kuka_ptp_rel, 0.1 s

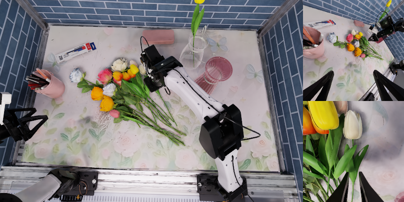R joints 34 135 115 -57 0 -1, 420 -20 45, 17 12 -98, 57 -82 0, 23. L joints 52 82 63 -81 56 67, 236 380 196, 59 -59 -54, -35 -80 49, 92. Camera 146 -9 747, 26 0 -96, 3 -100 1

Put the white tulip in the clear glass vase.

R: PTP_REL {A1 -0.14, A2 0.37, A3 0.27, A4 0.22, A5 -0.02, A6 -0.11}
R: GRIP(22.0)
